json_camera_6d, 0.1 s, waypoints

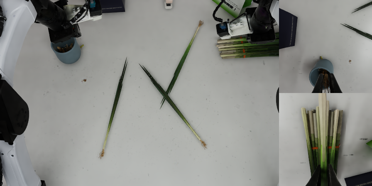R 332 -163 911, 8 26 96, -7 -96 27, 8. L -175 -169 851, 32 15 94, 24 94 -23, 13. Camera 876, -6 -35 -93
{"right": {"position": [0.332, -0.163, 0.911], "rotation": [-0.994, 0.087, 0.060, -0.068, -0.961, 0.267], "gripper": 0.008}, "left": {"position": [-0.175, -0.169, 0.851], "rotation": [0.917, -0.298, -0.267, 0.240, 0.943, -0.228], "gripper": 0.013}}

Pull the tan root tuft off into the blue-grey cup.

{"right": {"position": [0.341, -0.158, 0.925], "rotation": [-0.991, 0.101, 0.093, -0.073, -0.961, 0.266], "gripper": 0.005}, "left": {"position": [-0.237, -0.176, 0.868], "rotation": [0.986, -0.167, -0.022, 0.158, 0.961, -0.228], "gripper": 0.010}}
